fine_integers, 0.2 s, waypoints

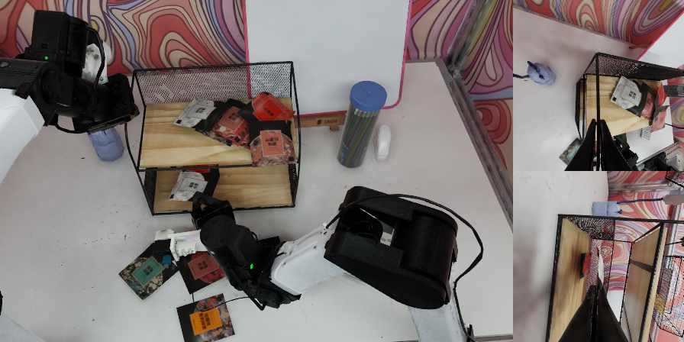R 307 80 89, 88 40 -23, 21 11 97, 4. L 399 183 241, 52 -32 -79, -1 -93 37, 4. Camera -120 -1 790, 57 -3 -82, -6 -100 -1
30727,7985,8866,10927,17296,13481,366,39862,18267,24092,26679,1342,7529,352

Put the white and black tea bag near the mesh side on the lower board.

35379,10190,6866,11327,17255,13932,0,39423,18284,23894,26822,1330,7100,0
